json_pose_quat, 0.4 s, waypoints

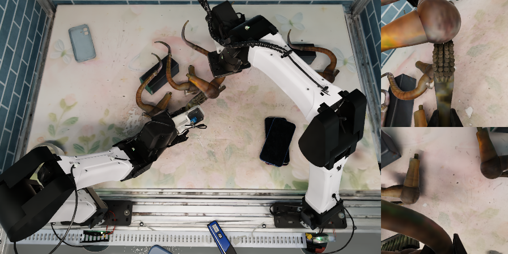R 395 -55 147, 28 11 -95, 31 -95 -2, 20. L 285 57 89, 77 -43 -47, -63 -56 -53, 14. Camera -30 22 843, 34 2 -94, 1 -100 -1
{"right": {"position": [0.395, -0.055, 0.147], "rotation": [0.033, -0.977, -0.152, -0.148], "gripper": 0.020}, "left": {"position": [0.285, 0.057, 0.089], "rotation": [0.035, -0.717, 0.467, -0.516], "gripper": 0.014}}

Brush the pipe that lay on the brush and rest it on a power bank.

{"right": {"position": [0.371, -0.020, 0.146], "rotation": [0.041, -0.968, -0.200, -0.146], "gripper": 0.000}, "left": {"position": [0.288, 0.053, 0.096], "rotation": [0.033, -0.716, 0.463, -0.521], "gripper": 0.000}}
